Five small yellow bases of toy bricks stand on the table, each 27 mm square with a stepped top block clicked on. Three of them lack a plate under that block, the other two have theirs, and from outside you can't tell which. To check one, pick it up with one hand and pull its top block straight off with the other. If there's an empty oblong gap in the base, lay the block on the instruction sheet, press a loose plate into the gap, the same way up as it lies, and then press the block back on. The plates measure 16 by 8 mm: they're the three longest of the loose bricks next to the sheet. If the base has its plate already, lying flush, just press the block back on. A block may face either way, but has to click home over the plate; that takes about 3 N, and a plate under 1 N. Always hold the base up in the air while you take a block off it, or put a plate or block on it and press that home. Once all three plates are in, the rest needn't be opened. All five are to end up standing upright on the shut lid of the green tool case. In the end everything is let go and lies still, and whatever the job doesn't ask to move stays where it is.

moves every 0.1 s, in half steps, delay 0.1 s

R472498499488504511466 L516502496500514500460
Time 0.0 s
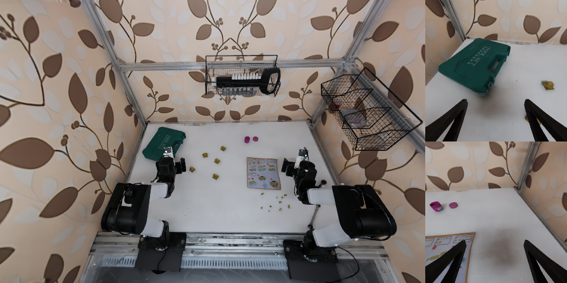C551 R597698373520538590598497479095 L439700380489548587599502511094

R443494501477506522466 L529504492501530499460
R419488502468510530482 L543510490501542499469
R421482501465514533500 L547510491504548499490
R428500488455520534500 L554506496509554497495
R434516477448520533500 L557510496510556499500
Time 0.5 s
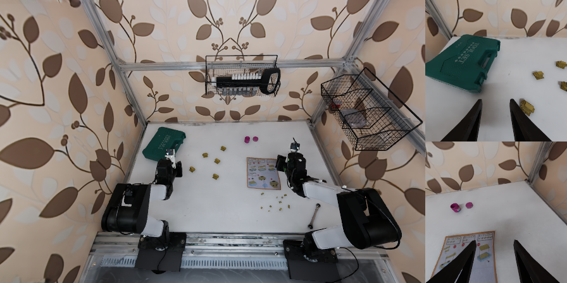C551 R580694377512552584597511479061 L444704377507550586600500492046

R434518474445522532500 L558512495510556499500
R431522474445520532500 L560508493510558499500
R430528470444520531500 L560504493511558497500
R426526468444518531500 L560504493511558497500
R423518468445516532500 L561504492511558497500
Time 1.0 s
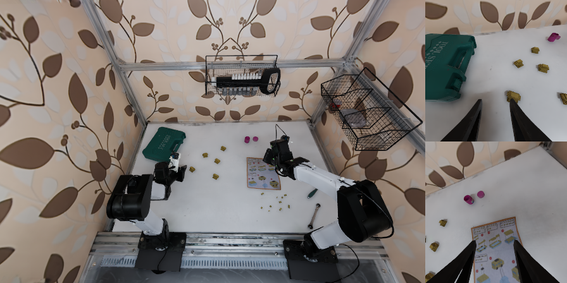C551 R564693377505574567591524467061 L452710375534550580593497462046

R420512471447516534500 L560502493514560498500
R420510468447516534500 L544490503514544498500
R417510468447514534500 L529480508514530498500
R416510467445514532500 L518476508514518498500
R415508465445514532500 L511480509513512499500
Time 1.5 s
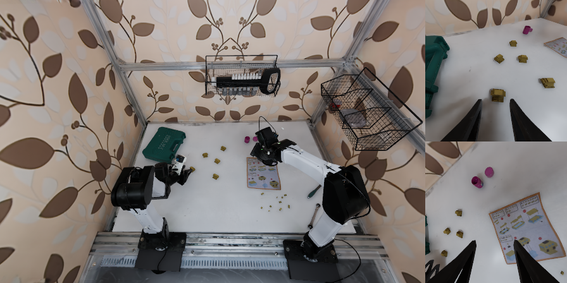C551 R548692377492587548583533455061 L459712373552548571582496443046

R415504465445512532500 L507482510510508499500
R415502465445512532500 L505486509507506499500
R444504465458510523500 L503488509506504500500
R447506465461508520500 L501492507
R451504463461508517500 L500498503
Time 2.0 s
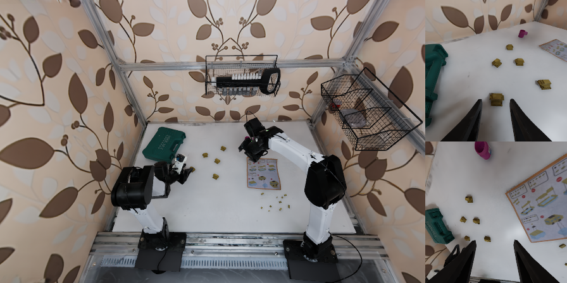C551 R532691376475593526572536441061 L460710374555544571580498440046

R446500474463506519500
R461502476471504513500
R470504474473504509500
R475504474474504508500
R472502479477504508500
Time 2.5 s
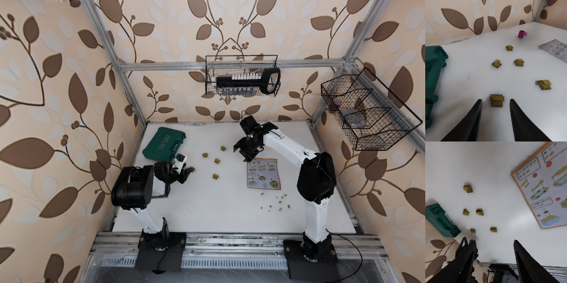C551 R524690376466593516566535434061 L460710374555544571579499439046

R475504480479502506500
R478504480480502505500
R478504480480502505500
R479504481480502505500
R481504480482500504500
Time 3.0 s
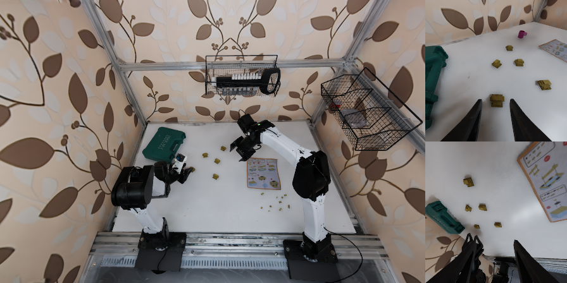C551 R520689376461591511562535430061 L460710374555544571579499439046

R488504481484500504500
R492506480487500501500
R496506482489500500500
R498506483489500497500
R498506483490498495500
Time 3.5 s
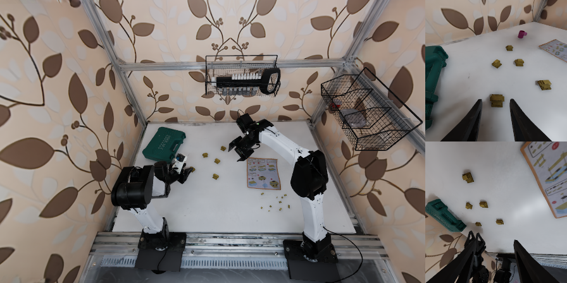C551 R518689375458591509561535429061 L460710374555544571579499439046

R499508484490498495500
R500508486492498497500
R502506490493500498500
R503502494
hold
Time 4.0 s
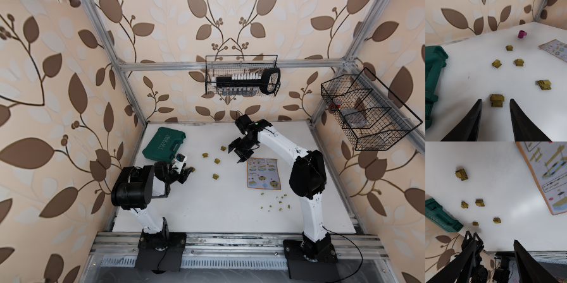C551 R518690373460592504562530428061 L460710374555544571579499439046

hold
hold
hold
L500506500
L501512501
L501514501
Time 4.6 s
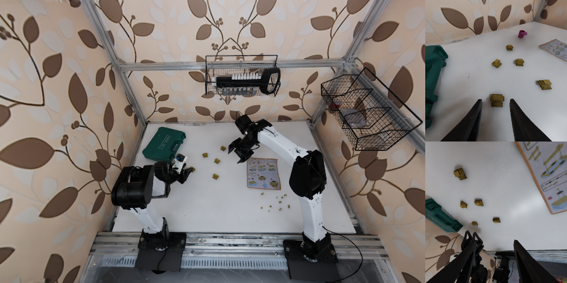C551 R518690373460592504562530428061 L460711374555545571580498439046

L500512503501502499500
L501510504
L503506503
L506504503504504499500
L505504506506506500500
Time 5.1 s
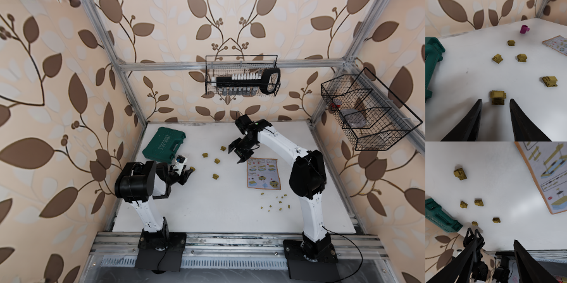C551 R518690373460592504562530428061 L459715374554546570580497440046

L507504504504506499500
L507506504504506499500
L507502507507506499500
L507500507507506499500
L505502506507508499500
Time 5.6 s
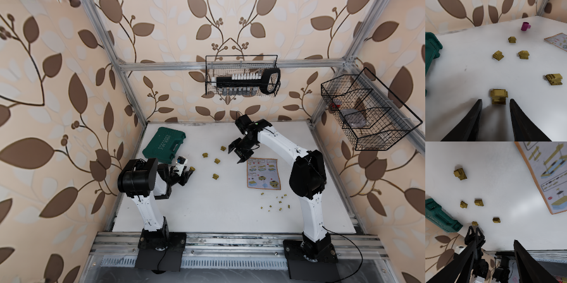C551 R518690373460592504562530428061 L459718375554547570580497440046

L508500506507508499500
L507500504507508499500
L508498503507508499500
L508498503507506499500
L508500503506506497500
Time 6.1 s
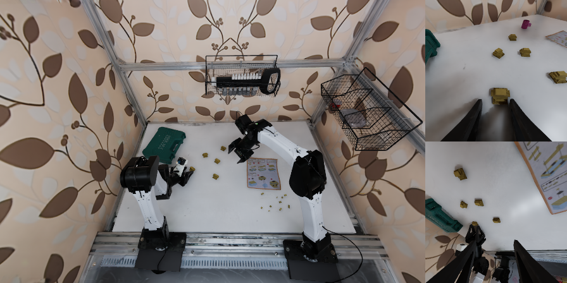C551 R518690373460592504562530428061 L459720375555546570579497439046

L507500502504506499500
L507502502504506499500
L507506499501506499500
L507508499
L500500500500500500500
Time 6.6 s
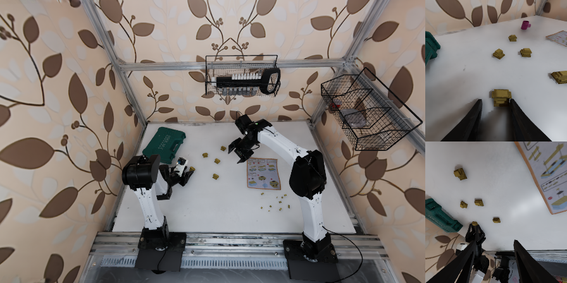C551 R518690373460592504562530428061 L459721376556544570579499438046

L500500500
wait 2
L506500495499502499500
L509498492
L512496486497504500500
L512496486
L509498486
L509500489
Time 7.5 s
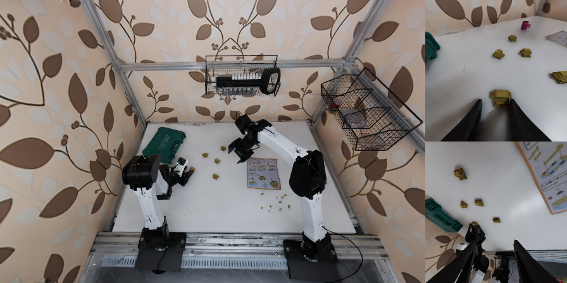C551 R518690373460592504562530428061 L460721376556544570579499438046

L507500490
L507500490
L507500490
L507500490
L507500490
L507500490
L506500492
L504500496
hold
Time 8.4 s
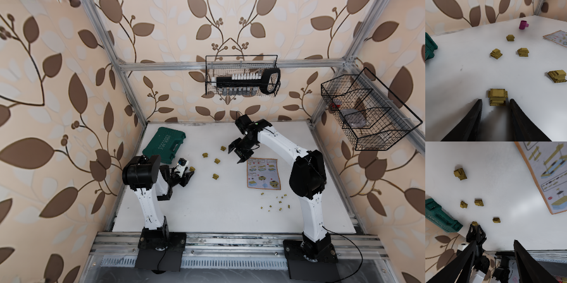C551 R518690373460592504562530428061 L460721375557544569578499437046

hold
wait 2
L500500500500500500460
L499500501500500500460
L499500501500500500475
L499500501501500499476
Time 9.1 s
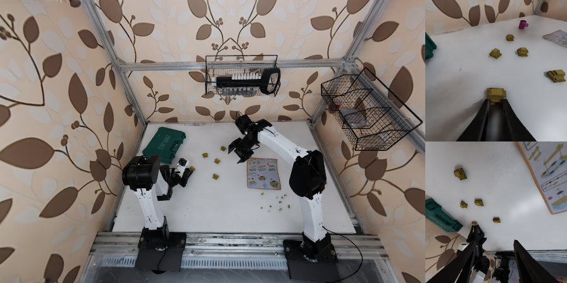C551 R518690373460592504562530428061 L461721375557545569578498437024

L499500501501500499476
hold
L517480498503502503490
L537460493505504506490
L561452489511506509490
L572456489512506510490
L567478489508504512490
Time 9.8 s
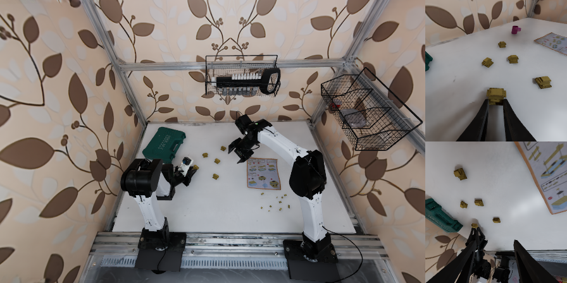C551 R518690373460592504562530428061 L470714373560543568573505432024

L564482489508500514490
L562476493511498514490
L562472493514498515490
L562472496514498515490
L564470500514498515490
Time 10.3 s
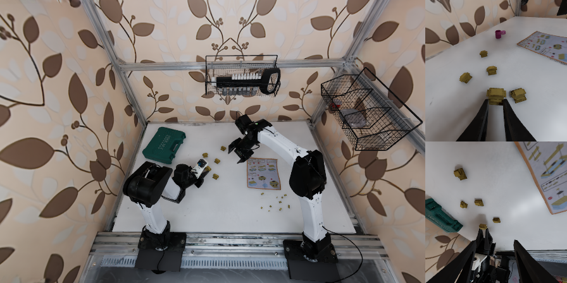C551 R518690373460592504562530428061 L486711368561545565567515427024

L566466506517498515490
L569460509518498513490
L566462509518498513490
L559464507517498512490
L541468511515496510490
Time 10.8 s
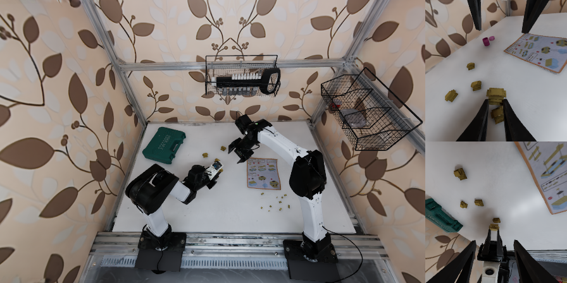C551 R518690373460592504562530428061 L502707365561545565561526425024

R492512497 L519474515513494507490
R485520493 L505478517511494503490
R483526491 L500478517508494500490
R478522488 L502476514509496497490
R476514489 L504476513509498497490
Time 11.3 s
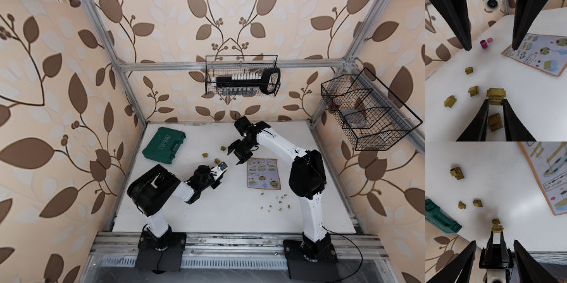C551 R517693372460592503562529427061 L504707365559546567560530426024

R479512492 L505476514509498497490
R482510492 L507476513507498496490
R485512493 L504480510506498497490
R485512490 L503488506
R489510491 L501494501
